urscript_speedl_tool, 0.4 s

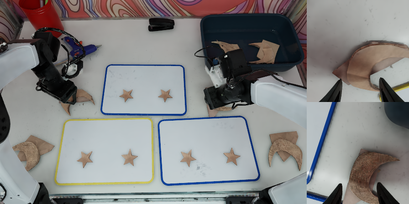R 199 677 355, -12 93 35, 94 -1 34, 54. L -308 691 363, 0 100 -3, 86 -2 -51, 58. Camera 718, -1 89 45, 100 1 0

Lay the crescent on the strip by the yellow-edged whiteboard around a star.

speedl(in_tool([-0.011, 0.000, 0.023, 0.00, -0.01, 0.00]), a=5) # right
rq_move(113) # right
speedl(in_tool([-0.001, 0.001, 0.025, 0.00, 0.01, 0.00]), a=5) # left
rq_move(105) # left
